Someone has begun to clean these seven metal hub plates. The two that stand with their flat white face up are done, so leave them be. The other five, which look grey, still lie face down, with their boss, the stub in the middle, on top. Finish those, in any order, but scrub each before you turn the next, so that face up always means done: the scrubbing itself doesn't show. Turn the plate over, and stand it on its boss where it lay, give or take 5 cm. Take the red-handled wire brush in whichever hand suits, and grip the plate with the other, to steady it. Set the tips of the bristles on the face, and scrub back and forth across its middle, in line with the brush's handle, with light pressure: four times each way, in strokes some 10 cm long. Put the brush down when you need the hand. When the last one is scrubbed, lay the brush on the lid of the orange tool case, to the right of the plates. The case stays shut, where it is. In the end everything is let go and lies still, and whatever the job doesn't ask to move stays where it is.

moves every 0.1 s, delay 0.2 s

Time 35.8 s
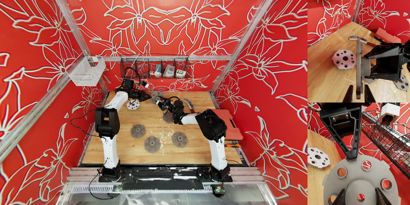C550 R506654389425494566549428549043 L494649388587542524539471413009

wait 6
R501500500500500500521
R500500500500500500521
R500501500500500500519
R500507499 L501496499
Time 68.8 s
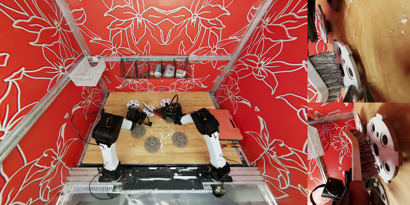C550 R500680374404516523511597480030 L481694375548557567466582454013

R482502516
R488488510
R494477505
R499469501
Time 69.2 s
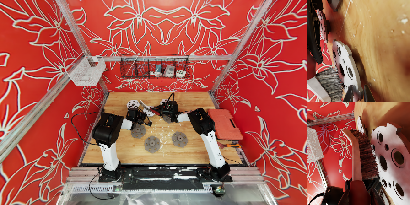C550 R494680379404516523512597480030 L481694375548557567466582454013

R500469500
R500454500 L497488495500500500524
R500439500503499503490 L493477491500500500524
R500441500504499503490 L495474494502500499513
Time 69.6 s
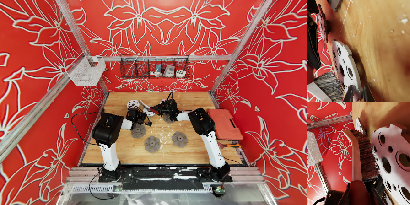C550 R493679380405520523514596475030 L481695375547558567466582453018

R499443501508499505490 L499474499504501498500
R498446502511498506490 L502474509508501497500
R497447503512498507490 L502473512509501496500
R497448503513498507490 L503473512509501496500
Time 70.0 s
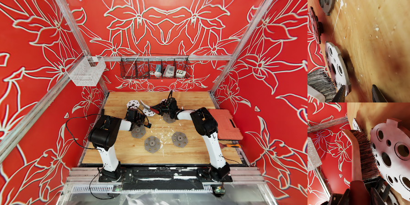C550 R493677379406526523517593467030 L479695369546563562464577448036

R498448503513498507490 L503473512509501496500
R498449503513498508490 L504474512509501496500
R497452503513498508490 L505476511509501497500
R497460503512498507490 L505481509507501497500
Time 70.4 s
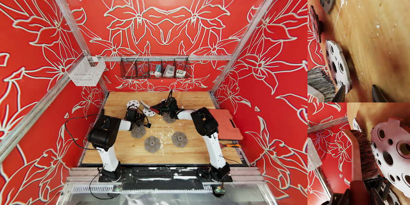C550 R493675379406526523517593467030 L478694370546563563465578448036

R498471502510498506490 L504486508506501498500
R498483502508498504490 L503491506504501498500
R500493501505499502490 L502494504
R500497501 L501496503
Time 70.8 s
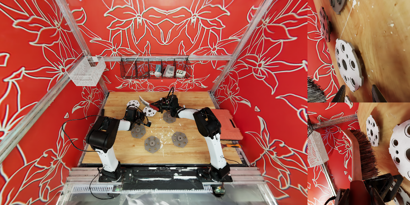C550 R493666380405519524513596474030 L479690371547559566466581452036

L501498502
L500499502
R500502501
R500502501
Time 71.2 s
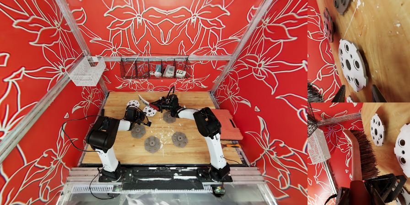C550 R492664380404517523512597477030 L480689372548557567467582454036

R500502501
R500502501
R500503501
R500503500
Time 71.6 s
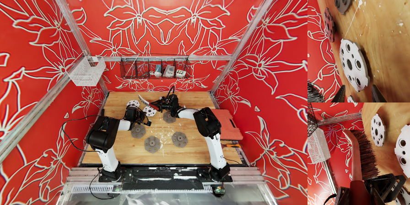C550 R492664380404517523512597478030 L480689373548557567467582454036

R501503500
R501503500
R501503500
R500503500
R506502501500502498490 L499496498
R512502503501503497490 L498491496
R525500506504508493490 L495478493
R538499508506512490490 L493467490
R537498508506511491490 L494472490
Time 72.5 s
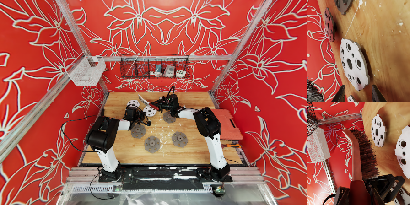C550 R493664380404517524513597480030 L479687372548557567467582454036

R540497511507513490490 L496481490
R541502510507513488490 L497492489496501502500
R538507506505512488490 L497498489495501502500
R541507507506513486490 L498498492496501502500
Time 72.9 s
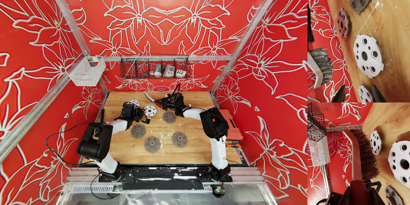C550 R504660383409521536518598488030 L477676371548554569468584457036

R545507508507514485490 L499498495
R539508505506512487490 L500500496
R542510505506513485490 L500501496
R544513504507514482490 L500500497
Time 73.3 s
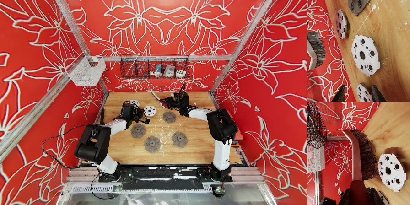C550 R515660386417527548528596493030 L477676370548556568467583454036

R548516502507515479490 L500499497
R551517502507516477490 L500499498
R552518502507516476490
R551520501507516475490
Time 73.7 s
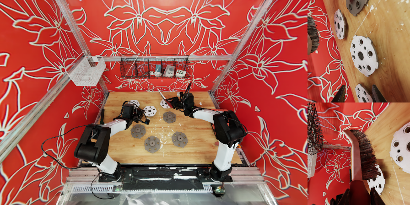C550 R527661387428534561542591498030 L477676369547557567467582453036

R548523498506515474490
R546525495505515474490
R543526493504514473490
R542527491503514472490
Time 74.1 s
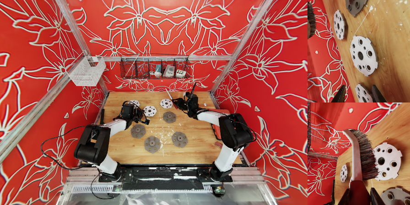C550 R540664388446542573561580500030 L477676369547558566466582453036

R542526491503514472490
R542526489503514472490
R539527487502514472490
R536525486502513472490
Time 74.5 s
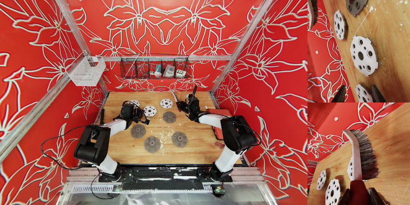C550 R551671386466549580578562496030 L477676369548558566466582453036

R530523485502513472490
R524521483502512471490
R522522481502511471490
R523524480501512471490
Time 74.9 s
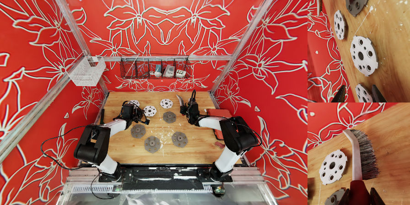C550 R560679382488555583591539487030 L477676369548558566466582453036

R525527481501512473490
R524529482500512475490
R521527486499510481490
R518527488498509486490
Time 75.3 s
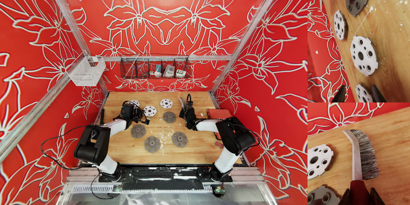C550 R564683378507553584597515482030 L477676369548558566466582453036

R515524491499507490490
R512524491499506492490
R510525490498505494490
R508524490498504495490
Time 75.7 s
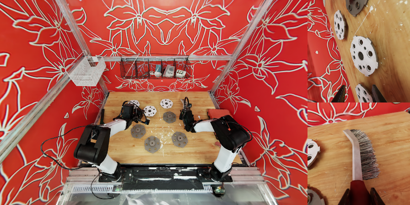C550 R567688377517551584597504478030 L477676369548558566466582453036

R507522491498504496490
R507523491498504496490
R507522490498504497490
R507522490498503497490
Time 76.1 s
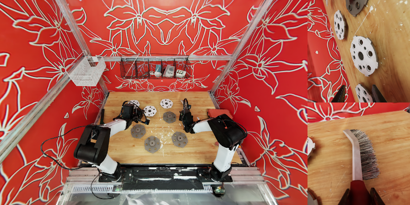C550 R567691376519550584597502477030 L477676369548558566466582453036

R508519490498503497490
R507517490498503497490
R507516490497504497527
R507516490497504497527
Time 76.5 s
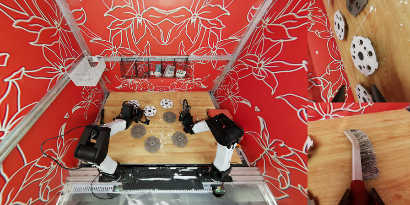C550 R567693376519550585597502477030 L477676369548558566466582453036

R508517490496504497523
R507518489495503497500
R506519488495502497500
R505516490496502498500
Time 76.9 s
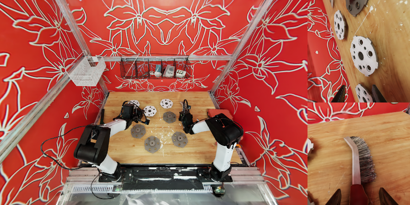C550 R567693377520548585597502476055 L477676369548558566466582453036

R503510493497501499500
R501503498
hold
hold
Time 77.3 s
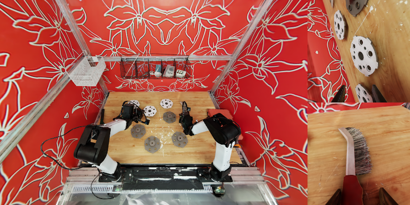C550 R569697374523551583597498474055 L477676369548558566466582453036

R500495498
R499491497
R498479492
R497466489
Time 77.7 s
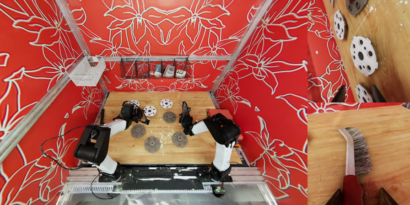C550 R569697374523551583597498474055 L477676369548558566466582453036

R495457484501498498500
R495459481501496495500
R495472473499492489479
R496482469497488483479
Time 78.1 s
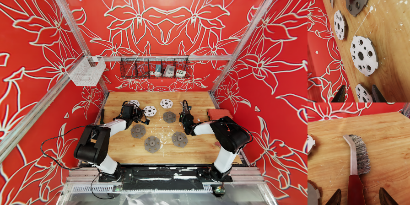C550 R567687371522550584597499475055 L477676369548558566466582453036

R495486467497484479488
R493484469499482477500
R492481470501481477500
R490480471502481477500
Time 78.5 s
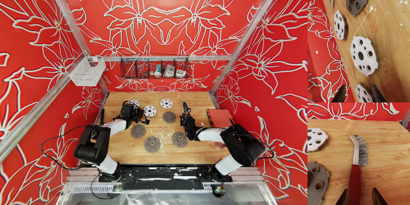C550 R565681361518548586598486487035 L477676369548558566466582453036

R490478472502481477500
R490478473502481477500
R491480472502481476500 L506501498498500498530
R492484470501481475500 L512502496496500497530
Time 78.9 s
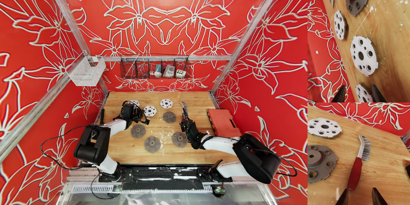C550 R562676351510544589594466506035 L477676369548558567466582454036

R493487470500481475500 L525504492490501494516
R494488471499482476500 L537506488485501492500
R497492478499487480500 L533510487484501493500
R497495479499488481500 L534518482479500493500
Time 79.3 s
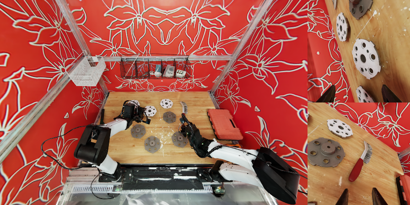C550 R558670342500540592582448523035 L481674369550557565469582452066

R497497477498488480500 L533525478476499494500
R498497478498488482500 L532524479476499494500
R498494478499487482500 L535523475475499495500
R498495477499487481500 L535522473474498495500
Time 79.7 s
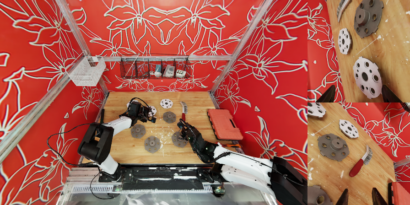C550 R556667335494540592569436533035 L493674366556560557475578443066

R498496477499488481500 L533521473475498496500
R498496477499488481500 L533522470475498497500
R498494478499488481500 L532522468474497498500
R498492479500488482500 L530522468474497499500
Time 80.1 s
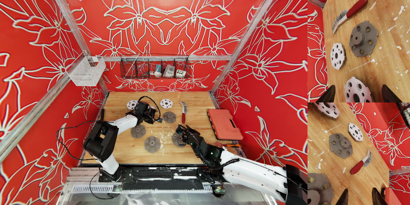C550 R554664329487540591554426540035 L505675361561565546480568430066

R497488480501488483500 L530521466474497500500
R496485480501488484500 L529521464473497501500
R495484481501489484500 L527521463474497502500
R496484481501489484500 L527521460474497503500
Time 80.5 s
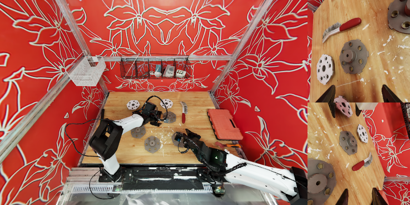C550 R553663322482543588536419547035 L516677353563570534483555418066

R497485480501488484500 L526521458474496504500
R499486480501489484500 L524521459474496505500
R499486481501489485500 L522520458475496506500
R500487483501490485500 L518520460476496507500
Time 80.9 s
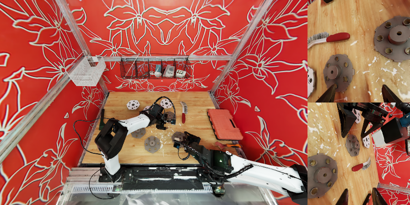C550 R550660315477545586517415550035 L527678343564574520485538409066

R501488485501492487500 L514520463478496508500
R502489487502493489500 L510519467481496508500
R503490492501495491500 L504518475485497507500
R503491494501497493500 L501517478487498507500
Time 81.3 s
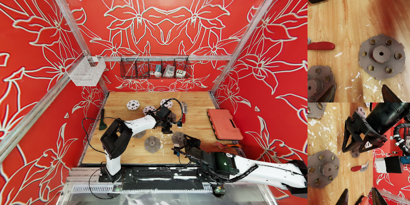C550 R548657309473548583501413550035 L536679334562578509486522403066

R503490496501497494500 L501516481488498506500
R501490495501497496500 L503515481489499506500
R501491496501497496500 L503515481490500506500
R501491496501497496500 L502515481490500506500
